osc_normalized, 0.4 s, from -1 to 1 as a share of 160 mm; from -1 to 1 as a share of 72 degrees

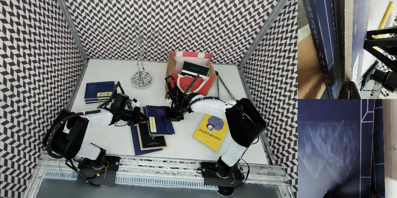R 246 -32 47, 4 38 -92, 13 -92 -37, 37. L 225 85 75, 14 -82 -56, 14 -54 83, 1. Camera -170 45 867, 55 3 -83, 6 -100 0

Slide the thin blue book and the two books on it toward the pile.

[0.103, -0.372, 0.151, 0.018, -0.012, -0.002, 0.22, -0.033, 0.043, 0.234, -0.037, 0.008, -0.005, 0.99]
